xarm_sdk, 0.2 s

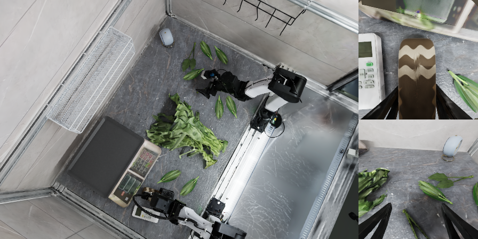R 371 -270 76, 88 11 -46, 12 -99 -1, 96. L 264 345 19, 41 8 -91, 20 -98 0, 62. Camera 235 199 1312, 11 -19 -98, -86 -50 0
right.set_servo_cartesian([370.9, -270.5, 75.8, -178.5, -62.7, 5.6])
right.set_gripper_position(850)
left.set_servo_cartesian([263.6, 344.7, 19.3, 179.9, -24.7, 11.7])
left.set_gripper_position(545)

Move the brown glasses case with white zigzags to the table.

right.set_servo_cartesian([361.7, -254.7, 94.5, -178.9, -62.1, 5.4])
left.set_servo_cartesian([263.0, 345.6, 19.0, 180.2, -24.5, 11.5])
left.set_gripper_position(678)
